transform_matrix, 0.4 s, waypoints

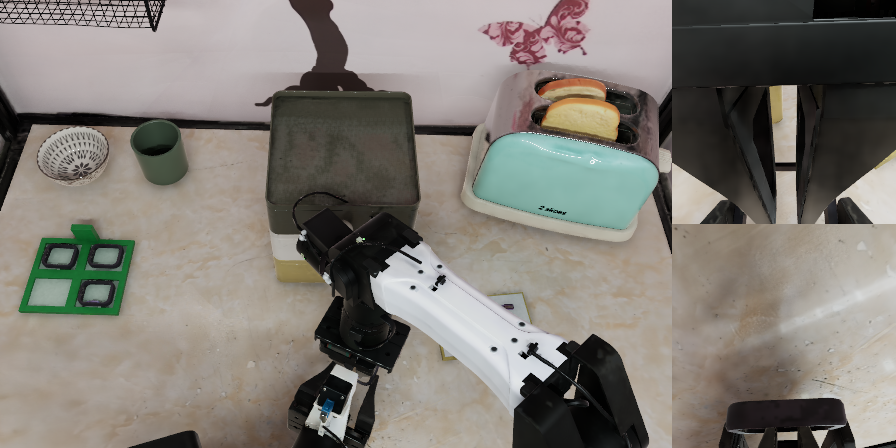R 278 -38 93, -16 6 -99, -43 -90 2, 13. L 270 -34 82, 90 -42 -13, -42 -91 -1, 49. Camera 5 0 867, 54 -1 -84, 1 -100 2
right matrix: 0.889 -0.429 -0.162 0.278 -0.425 -0.903 0.057 -0.038 -0.171 0.018 -0.985 0.093; gripper: 0.013
left matrix: 0.110 -0.421 0.900 0.270 -0.060 -0.907 -0.417 -0.034 0.992 -0.008 -0.125 0.082; gripper: 0.049

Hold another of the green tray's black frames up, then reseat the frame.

right matrix: 0.890 -0.430 -0.153 0.280 -0.426 -0.903 0.057 -0.038 -0.163 0.015 -0.987 0.086; gripper: 0.000
left matrix: 0.110 -0.420 0.901 0.270 -0.060 -0.907 -0.416 -0.034 0.992 -0.008 -0.125 0.082; gripper: 0.034
